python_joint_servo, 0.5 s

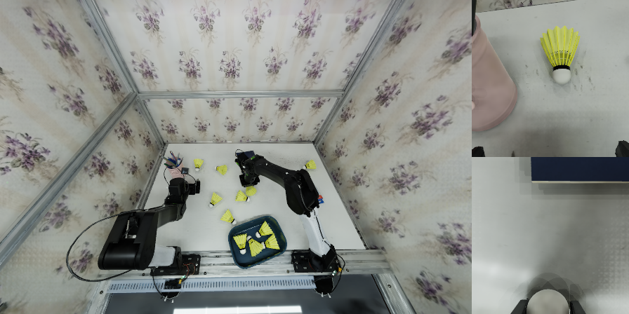R joints 36 132 107 -59 3 23, 379 -33 20, 12 2 -99, 23 -97 1, 27. L joints -2 85 24 34 -2 5, 380 300 78, 88 2 -47, -2 -100 -9, 89. Camera -58 53 791, 65 -2 -76, -2 -100 1
right.servo_j([0.628, 2.312, 1.862, -1.033, 0.051, 0.393])
right.gripper.move(0.027)
left.servo_j([-0.037, 1.490, 0.414, 0.591, -0.042, 0.079])
left.gripper.move(0.089)

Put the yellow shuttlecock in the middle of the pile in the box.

right.servo_j([0.688, 2.140, 1.848, -1.229, 0.047, 0.326])
right.gripper.move(0.016)
